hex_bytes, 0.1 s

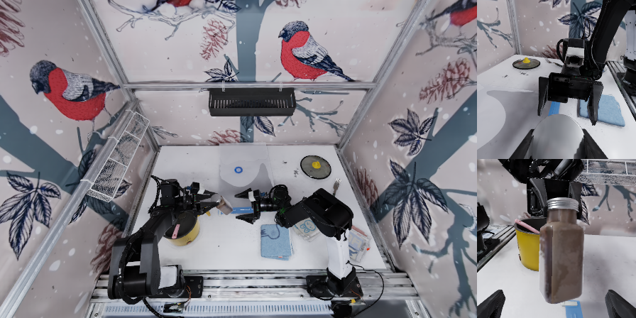R -2 768 374, -100 -2 -6, -6 -3 100, 90. L -97 708 375, 97 10 20, 20 -4 -98, 42. Camera 897, 0 77 64, 100 0 0

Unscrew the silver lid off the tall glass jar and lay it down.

8027F28938127FE8060087EB8028057FE8067F6FFF
